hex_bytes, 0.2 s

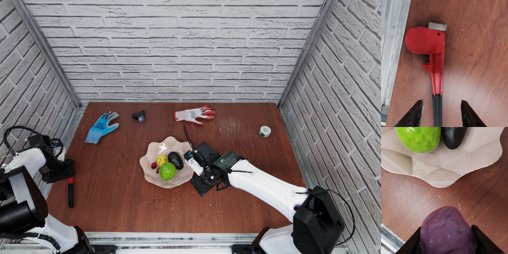R 51 752 345, -22 94 24, 73 0 68, 53. L -499 805 395, -6 98 20, 95 -1 32, 46. Camera 870, 1 77 63, 100 -1 0

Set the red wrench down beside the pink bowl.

800800800800800800A198008008008008008007FB
